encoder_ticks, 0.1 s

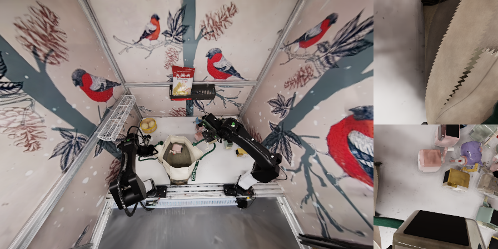R joints 51 92 113 -86 23 17, 269 -93 324, 54 4 -84, 40 -89 21, 65. L joints 20 71 58 -73 37 18, 221 280 174, 25 -53 -81, -5 -84 54, 10. Camera -120 59 884, 65 -1 -76, -2 -100 0
2623,3098,3334,1074,2314,2245,65,2281,2852,2709,1216,2466,2251,10

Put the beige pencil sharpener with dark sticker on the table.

2557,3018,3309,1064,2301,2246,25,2281,2852,2709,1216,2466,2251,5
